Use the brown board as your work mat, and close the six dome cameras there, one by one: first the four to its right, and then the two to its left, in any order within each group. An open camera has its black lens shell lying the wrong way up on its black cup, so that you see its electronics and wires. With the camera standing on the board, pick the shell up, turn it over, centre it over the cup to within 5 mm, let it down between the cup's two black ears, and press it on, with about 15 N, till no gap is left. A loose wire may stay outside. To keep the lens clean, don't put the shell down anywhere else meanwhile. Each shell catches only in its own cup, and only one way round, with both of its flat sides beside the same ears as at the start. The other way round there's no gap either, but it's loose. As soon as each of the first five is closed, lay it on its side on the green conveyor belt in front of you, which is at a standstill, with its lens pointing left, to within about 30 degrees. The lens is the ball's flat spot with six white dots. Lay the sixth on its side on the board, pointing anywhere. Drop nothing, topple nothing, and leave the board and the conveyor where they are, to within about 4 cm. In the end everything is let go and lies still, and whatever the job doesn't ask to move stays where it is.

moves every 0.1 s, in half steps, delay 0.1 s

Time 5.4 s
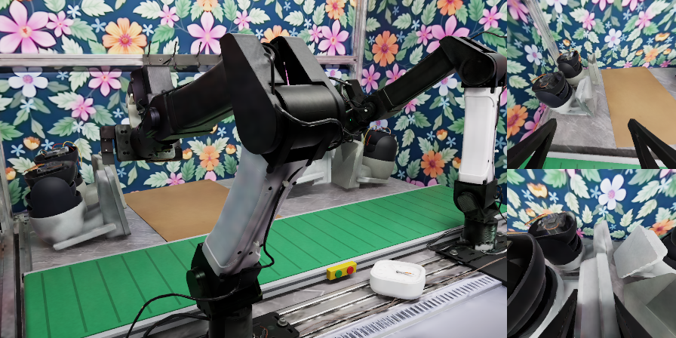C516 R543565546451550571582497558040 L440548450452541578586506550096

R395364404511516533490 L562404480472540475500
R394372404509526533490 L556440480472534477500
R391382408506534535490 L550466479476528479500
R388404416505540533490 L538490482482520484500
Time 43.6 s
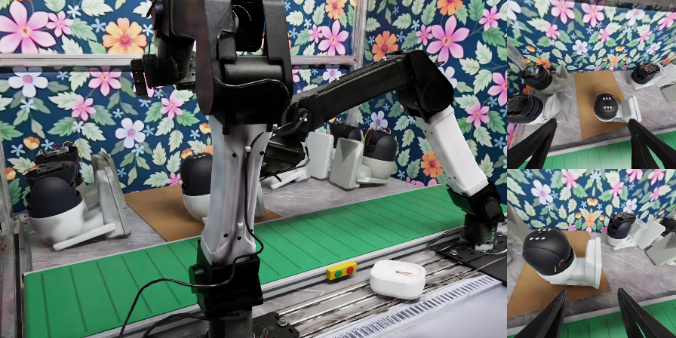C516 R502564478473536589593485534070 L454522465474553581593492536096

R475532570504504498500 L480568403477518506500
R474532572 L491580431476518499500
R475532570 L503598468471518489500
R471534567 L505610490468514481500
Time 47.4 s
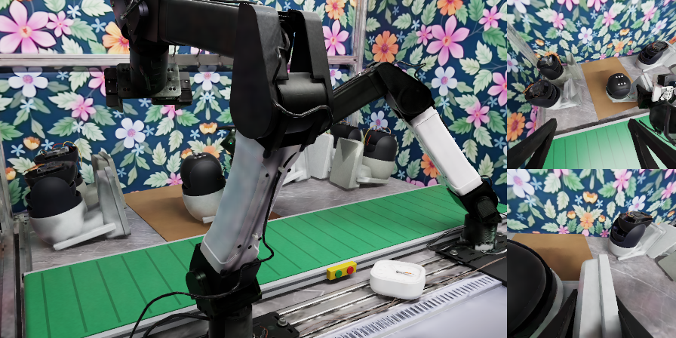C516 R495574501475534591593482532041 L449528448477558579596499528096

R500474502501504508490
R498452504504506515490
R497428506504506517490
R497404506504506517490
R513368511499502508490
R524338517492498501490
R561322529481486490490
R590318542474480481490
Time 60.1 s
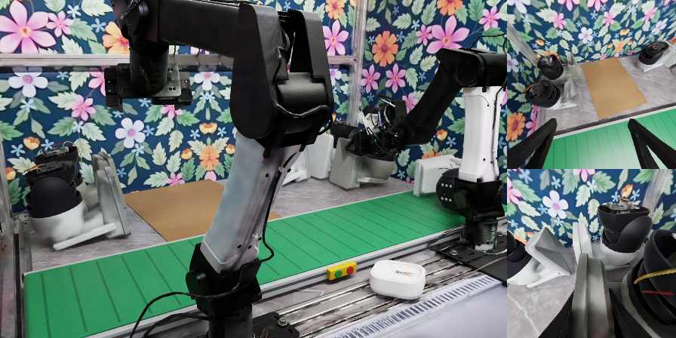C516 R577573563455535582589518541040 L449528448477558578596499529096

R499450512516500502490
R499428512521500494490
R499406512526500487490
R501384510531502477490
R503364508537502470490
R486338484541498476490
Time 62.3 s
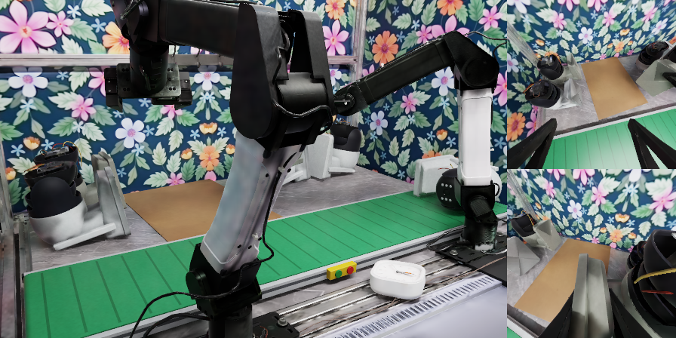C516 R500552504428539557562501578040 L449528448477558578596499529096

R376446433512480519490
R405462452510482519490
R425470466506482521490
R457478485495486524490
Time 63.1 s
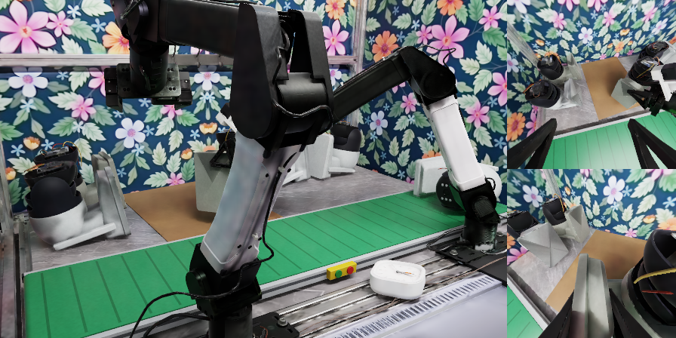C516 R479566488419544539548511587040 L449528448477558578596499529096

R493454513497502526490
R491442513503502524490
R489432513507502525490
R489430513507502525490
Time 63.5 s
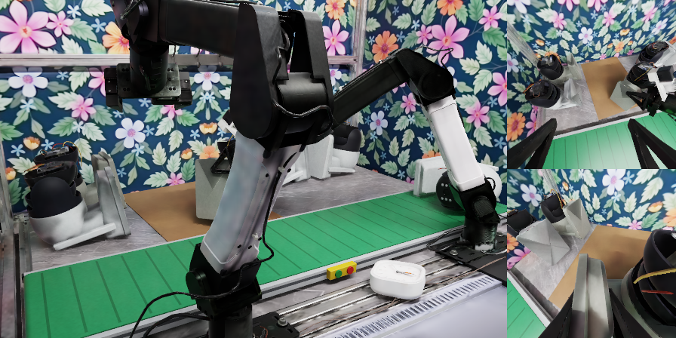C516 R479569488419546537548517586040 L449528448477558578596499529096

R491432513508500523490
R491436513508500521490
R495442512508500519490
R495470506506500515490
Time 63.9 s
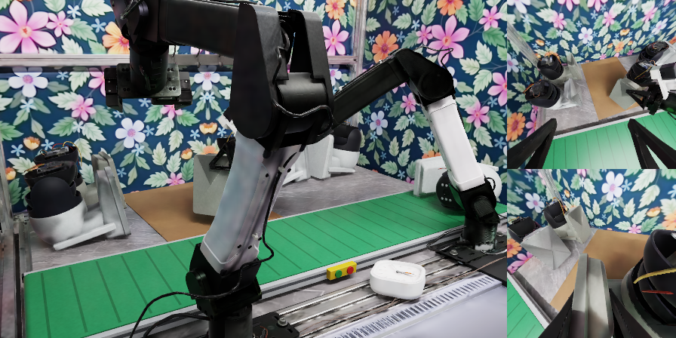C516 R478567489417542537548518586040 L449528448477558578596499529096

R498498500505500511490
R498524498503500506490
R498542498
R496546500
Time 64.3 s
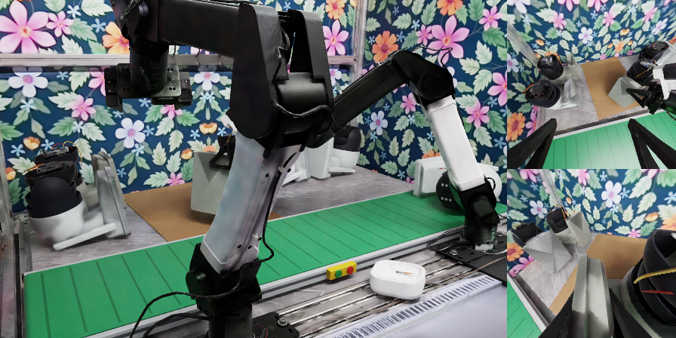C516 R478567489415537538547519586040 L449528448477558578596499529096

R494550499
R494544499
R494532499
R496520500502500498531
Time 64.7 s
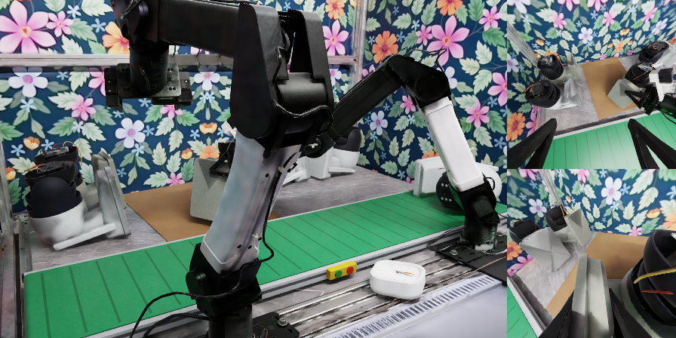C516 R478571489415536538547520586040 L449528448477558578596499529096

R496518500502500498531
R498520500500500496528
R504546496495500487500
R507556495494500481500
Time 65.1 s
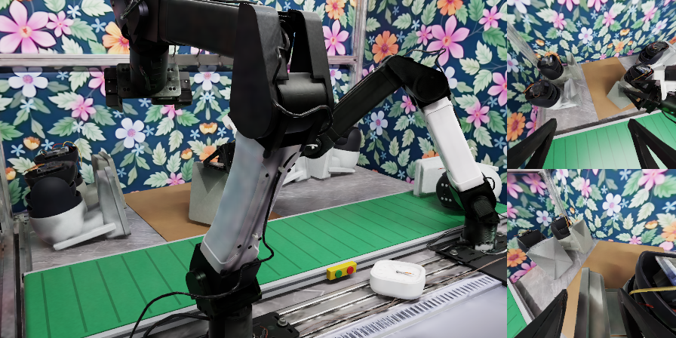C516 R476566490412528539545520587069 L449528448477558578596499529096

R507556495494500481500
R507554495494500483500
R506552497494500483500
R506540497495500487500
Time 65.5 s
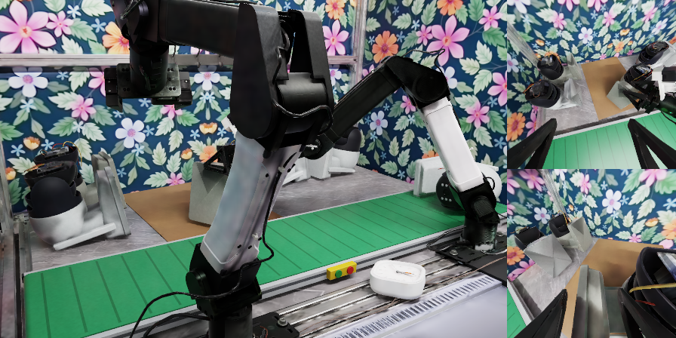C516 R477569490413531539546519587069 L449528448477558578596499529096

R504524496497500492500
R502510498
hold
hold
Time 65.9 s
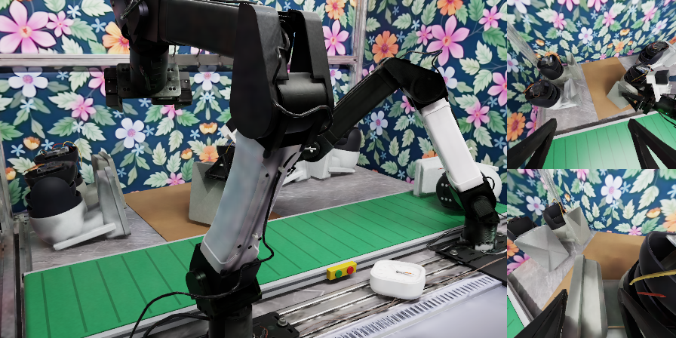C516 R477573490415536539547518586069 L449528448477558578596499529096

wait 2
R523490488 L517512532494516501500
R549482477 L535526564490532501500
R578468466 L557542609482552500500
R589430457501500508500 L568550634480566500500
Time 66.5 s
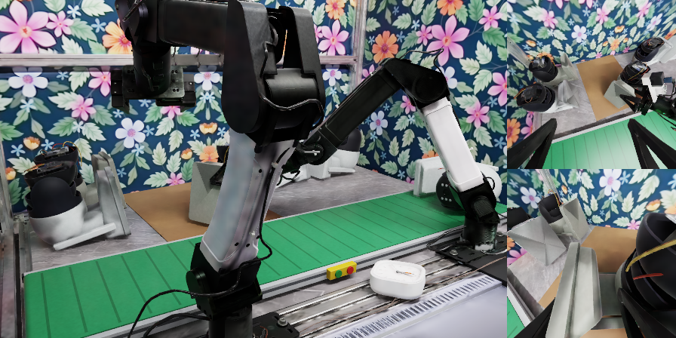C516 R482577489417540539548517586069 L452531453484560578598500520096

R600396466504496502500 L577550647480574502500
R611392480507492491500 L583550644480578502500
R623394515508490477500 L588554638482580502500
R631406536510484467500 L591558632482580502500
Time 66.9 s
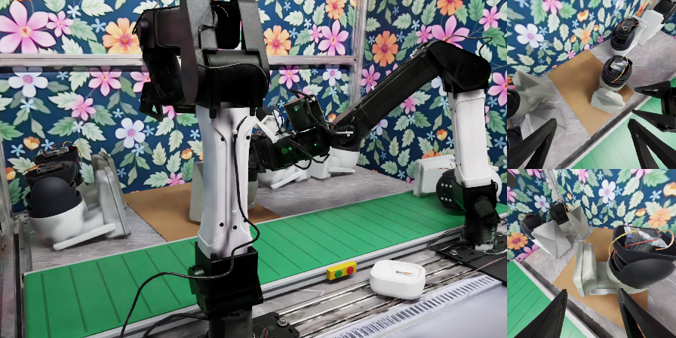C516 R497562484416539537546516587070 L463539479511569572599500484096

R634422561508484461526 L588570614482574500500
R630428564506484460526 L588576598482570498500
R623418555505480468514 L576572560482556496500
R622414547503478472500 L563562533485544494500
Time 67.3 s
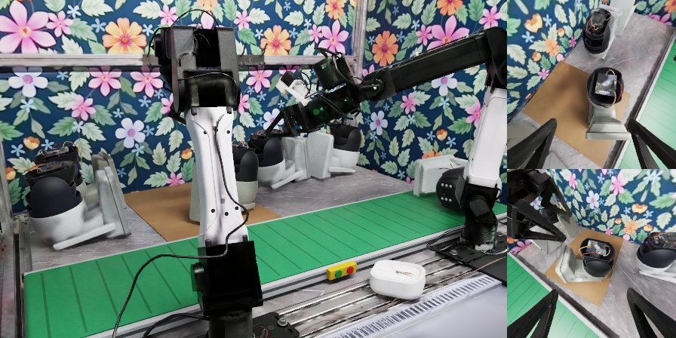C516 R516546497421548539547507588095 L474548503532573560587502451096

R619418539502480478500 L542540500487528493500
R610424528500480480500 L528522487491518493500
R588444509498480484500 L520512482491512491500
R569458497497480488500 L518510486493508491500
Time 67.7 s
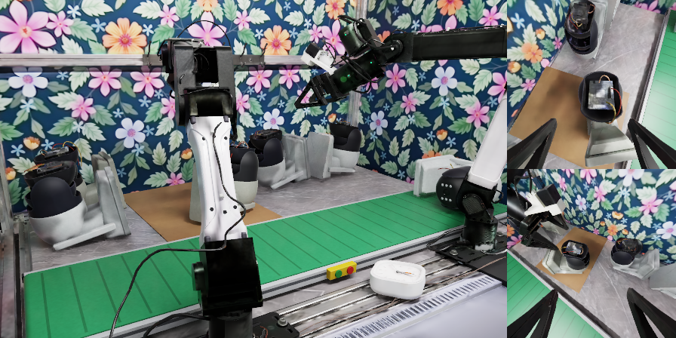C516 R534531509425553539546501589095 L478553507539575553580500440096

R542480480497482492500 L515510488493506491500
R525490474498484496500 L515514490493506493500
R513488473500486498500 L511514491493504493500
R508482479502490502500 L509514495494504495500
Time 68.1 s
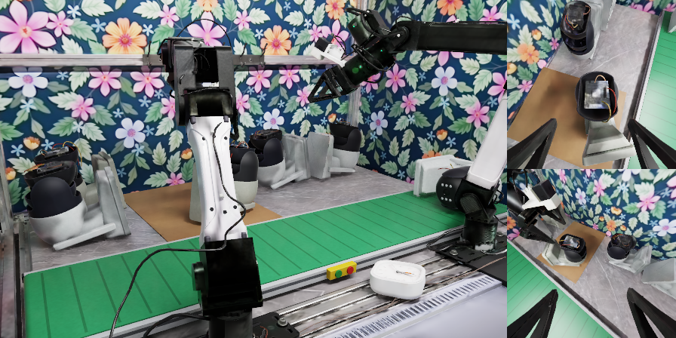C516 R539529510426558534542501591095 L479553506542575551579498438096

R508480483504492502500 L504510498
R507476487504492504500
R505478488504494504500
R503482492502496504500 L500494500
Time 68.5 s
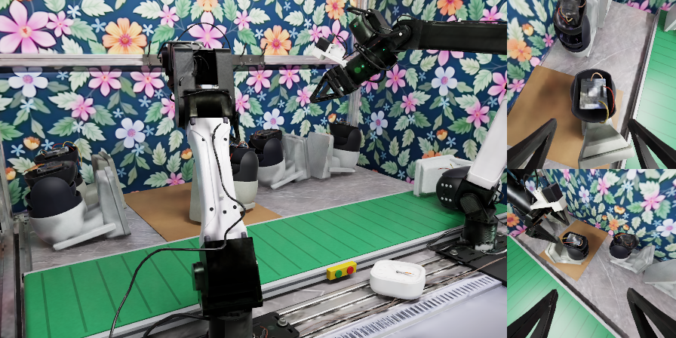C516 R540528509425558532540501592095 L480555505544576548578495437096

R500494496
hold
R500504502
R500504502
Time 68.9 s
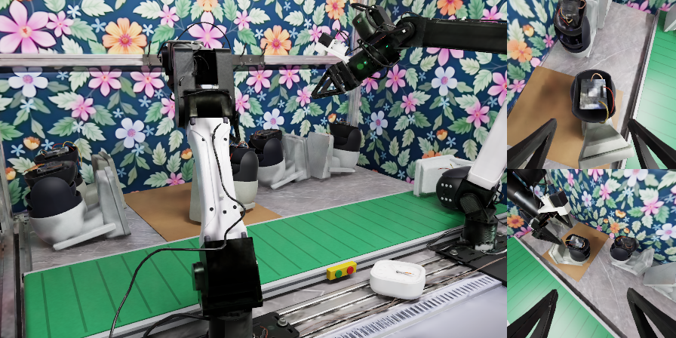C516 R540526508424557531538501593095 L480555505544576549578495437096

R500504502
R500504502
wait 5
L509520509500496500500
L520542518
L526550525
L525536533504494502500
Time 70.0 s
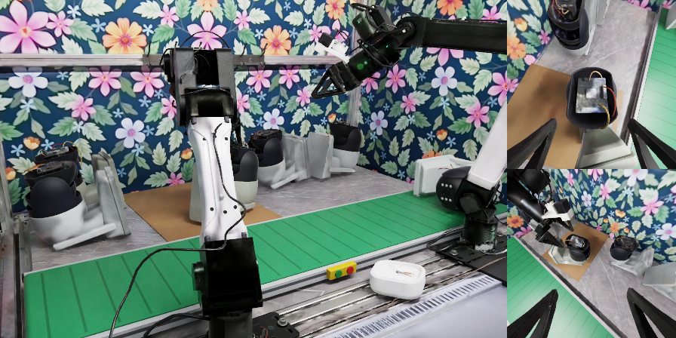C516 R541526508424557531538501592095 L482561506545576547577493437096

L509510529508494505500
L496502522506492505500
L491498513504492504500
L489500507500494504500
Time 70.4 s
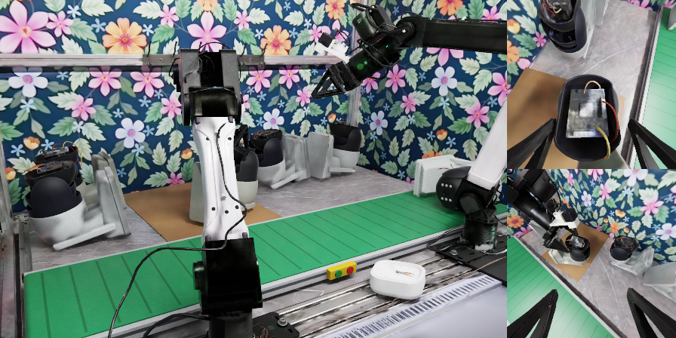C516 R541526508424557531538501592095 L486563509545575548577494437096

L490502503500494504500
L490502501498494504500
L492502501
L494500501
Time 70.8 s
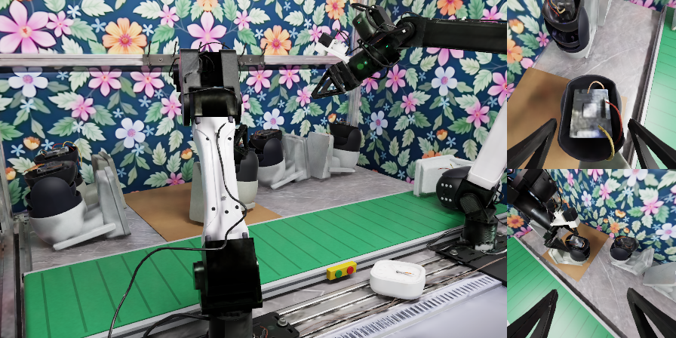C516 R541526508424557531538501592095 L485564509544575549578495438096

hold
hold
hold
hold
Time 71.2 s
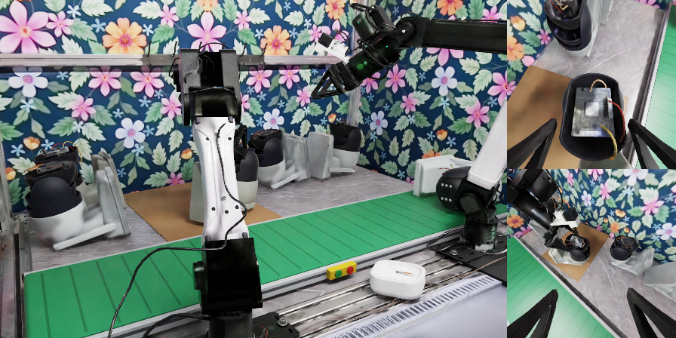C516 R540527508424557531538501592095 L485564509542576549579495439096

L502498500500502500494
L502498500500502500494
L502500500500500500487
L500504498500500500487
L500506498498500500487
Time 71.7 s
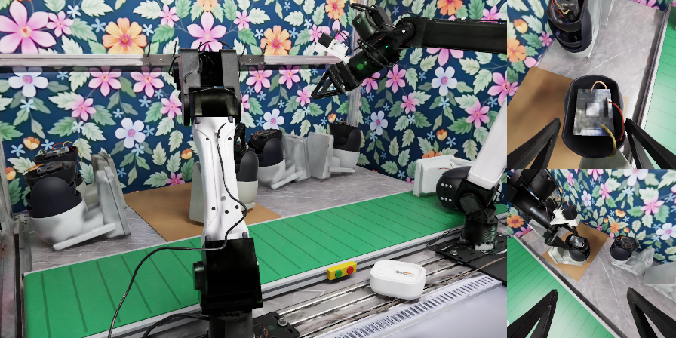C516 R540527508424557531538501592095 L485563510542576550579496439083

L500506498498500500487
L502496500502500496487
L504486502509500493487
L506470505513500487494
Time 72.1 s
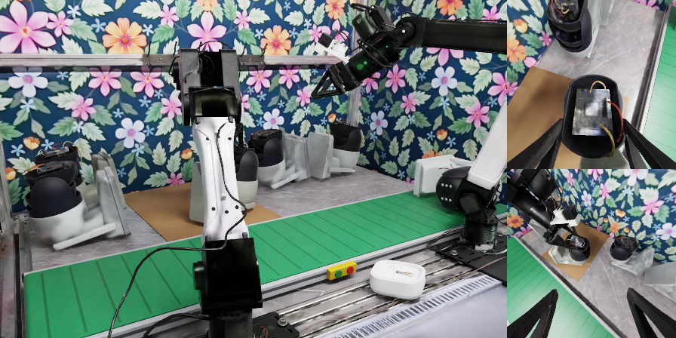C516 R540527508424557531538501592095 L485563510542576550579496439073

L511456507520502482494
L509456507520502484494
L507456507517502488504
L508456505515502492500
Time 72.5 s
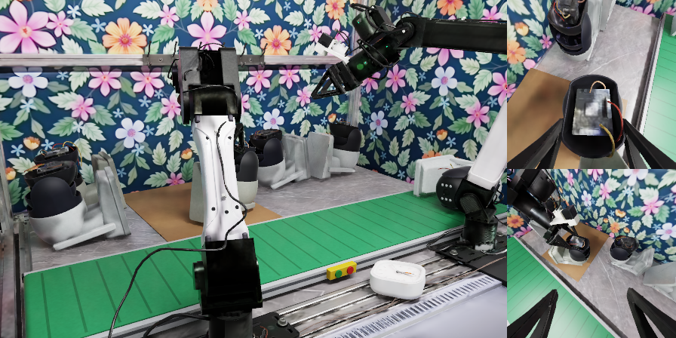C516 R540527508424557531538501592095 L485563510545573552579494440073

L506456505515502494500
L506458505515502494500
L506458505515502494500
L504464502513502495500
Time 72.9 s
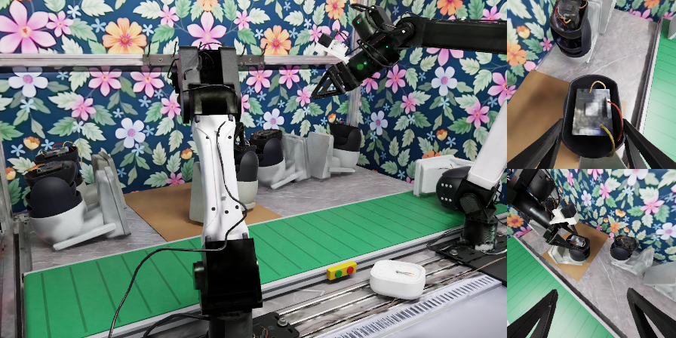C516 R541527508424557531538501592095 L486562511546571553579494439073

L502474502508502497500
L500490500
hold
L498506500
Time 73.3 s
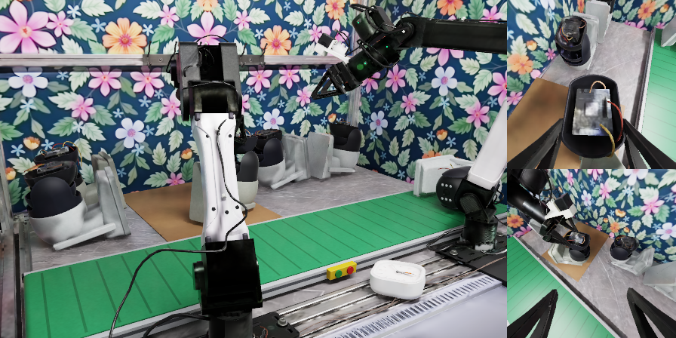C516 R541527508424557531538501592095 L486557511548567557579496438073

L498508500
L498508500
L498508500
L498508500
L498508500
L498506500
L498506500
L498506500
R489496505487502507500 L502482504509500493500
R481492510474504513500 L505458511520498484500
R466482517457506524500 L508424515533496473500
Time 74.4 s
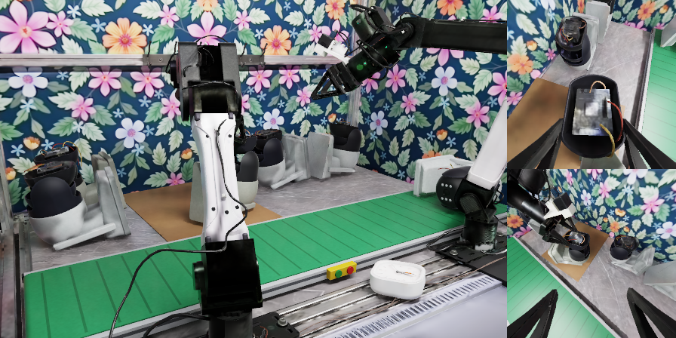C516 R540528509424558530539503592095 L486557511549566557579495439073

R454462517446506533500 L514384522546494465500
R446446514439506540500 L519350528557490458500
R445442510435506543500 L521334532561488454500
R445444508431506545500 L521332532562486450500
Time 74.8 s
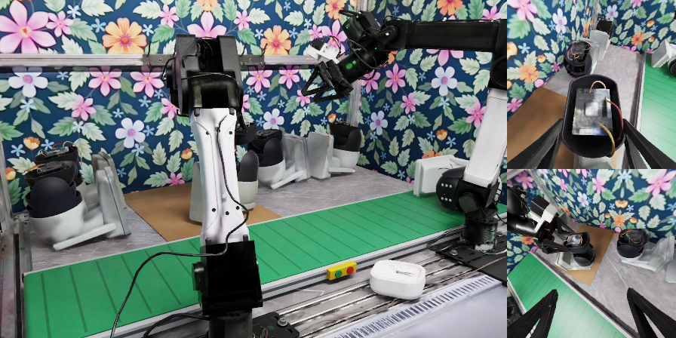C516 R535528514420557521544530584095 L487549513554549568581490443073

R445444508429506545500 L519332534560486448500
R444440512429506545500 L517334532560486448500
R444436512429506545500 L517332528560488446500
R444432514431506545500 L516350518562492448500
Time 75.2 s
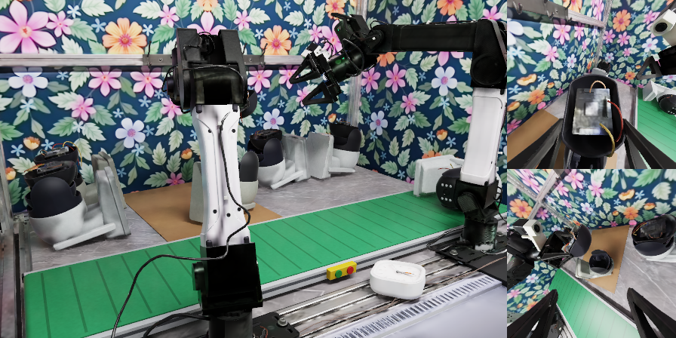C516 R528526519413548510542565564095 L488534518555519581583481448073

R444430514431506545500 L517364508564496450500
R446430516433506543500 L512390503563498452500
R446428518433506543500 L506416503563500452500
R448428517437504542500 L500446504560498450500
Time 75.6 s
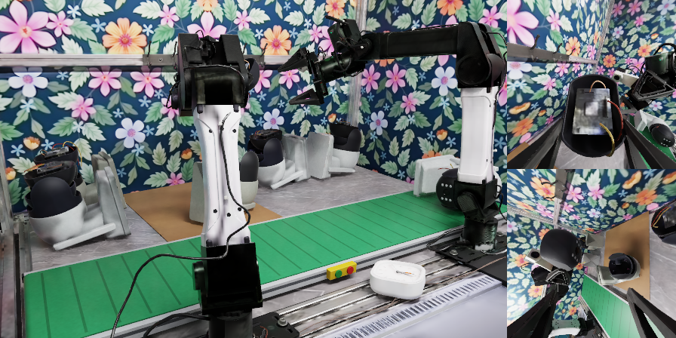C516 R520522523406534502533589533095 L490519519555486582578476443073

R450428515441504540500 L498462502556498450500
R455428511446502536500 L498462496549496455500
R455430507450500535500 L497454488546496463500
R456432501454498533500 L494448485537494474500
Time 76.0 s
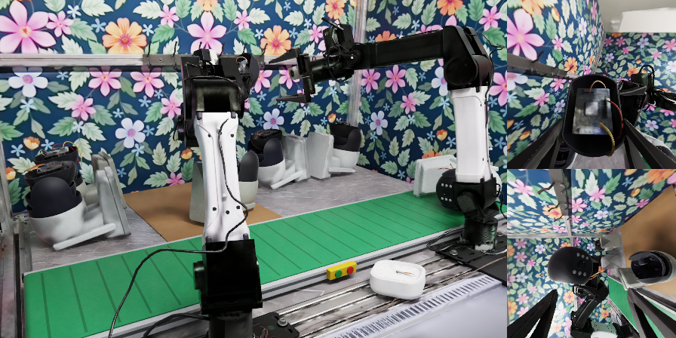C516 R513519528402521500521598500095 L491519522551461577573472437073

R456434499456498534500 L492450485530494481500
R455436491458498532500 L491456491524492486500
R451438485463496530500 L492464497517492490500
R456442483469496527500 L494474501513494489500
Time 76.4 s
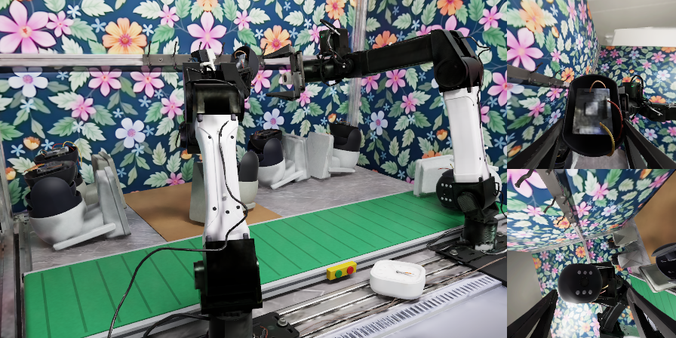C516 R507516530400509499509597476095 L491515520548451572571474435073

R463448486475498524500 L493480505511494491500
R477450490486500521500 L496484504509494493500
R487452493496500516500 L496494504505496494500
R491458493503500512500 L496498504
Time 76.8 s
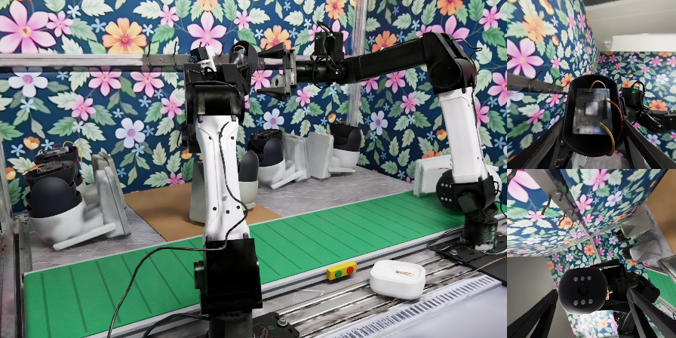C516 R502514529400502498502592461095 L491512520545446571572475435073

R493466493505500509500 L498502504
R493468493505498509500
R493470493505498509500
R493474493505498507500
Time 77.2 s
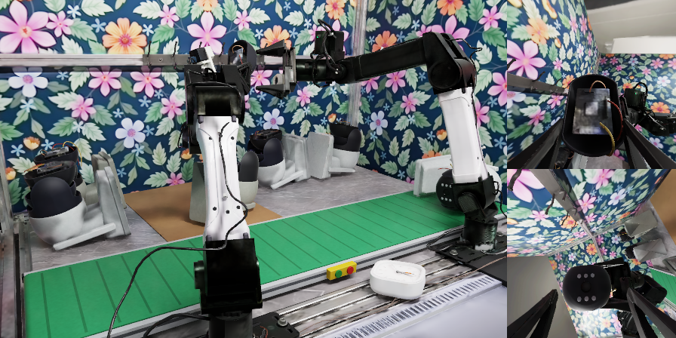C516 R502512529400499498500592461095 L490512521544444571572474435073

R495484493506500505500
R498492498
R500500500
hold
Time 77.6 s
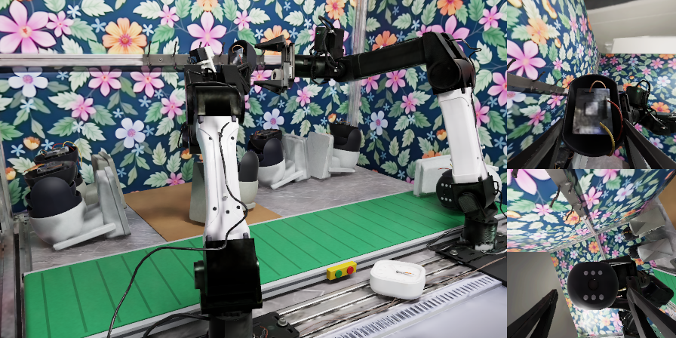C516 R501509528400496497498593463095 L490512521544444571572474435073

hold
R486500495498502500500
R473496489496502502500
R465494484496502504500
R465494484496502504500
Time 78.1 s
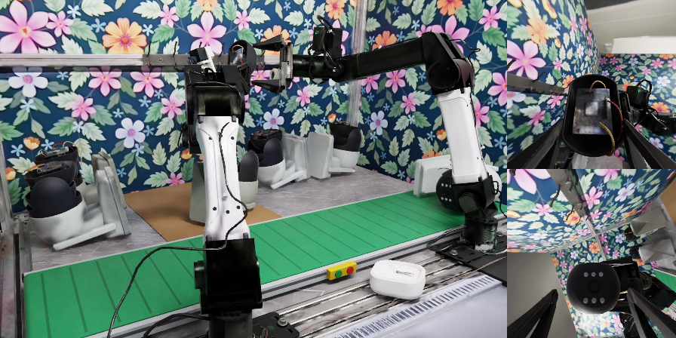C516 R499508527400496498497593463095 L490512521544444571572474435073

R473496491
R478492496
R488492499
R494496501
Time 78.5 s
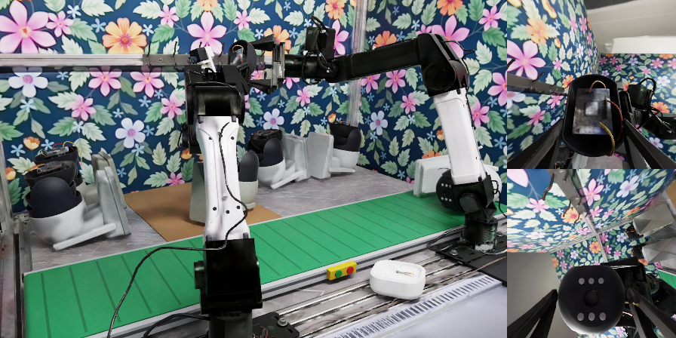C516 R494508524400495498496592462095 L490512521544445571572474435073

hold
hold
hold
R498500500496500500491
R498500500496500500491
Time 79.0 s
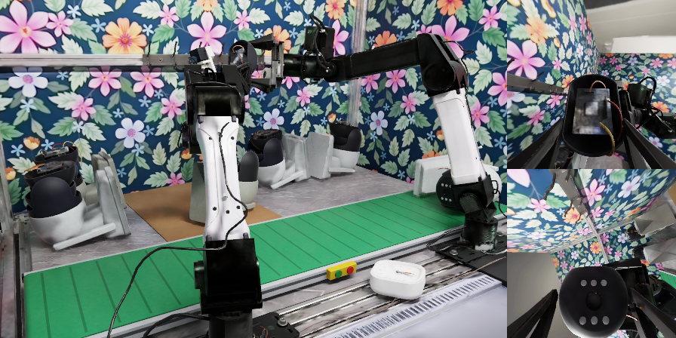C516 R494507524400494499495592462094 L490512521544445571572475435073

R500498500498500500482
R500500500498500500491
R500498500498500500491
R500498500498500500491
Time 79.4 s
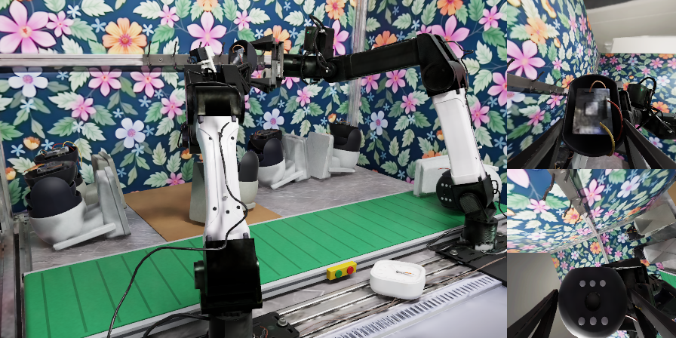C516 R494508525400495499495592461092 L490512521544445571572475435073

L500500500498500500514
hold
L487496487498500500520
L472490475498500500510
